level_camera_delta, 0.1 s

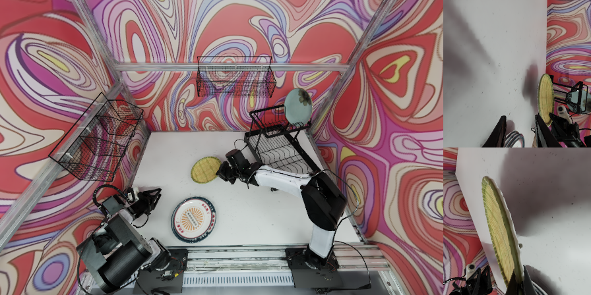R -20 695 398, -63 70 34, 63 72 -30, 6. L -307 722 306, 42 44 79, 20 -90 39, 32. Camera 794, 0 77 63, 100 0 0

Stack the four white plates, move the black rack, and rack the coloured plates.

R524425512517501499494 L500500500500500500501
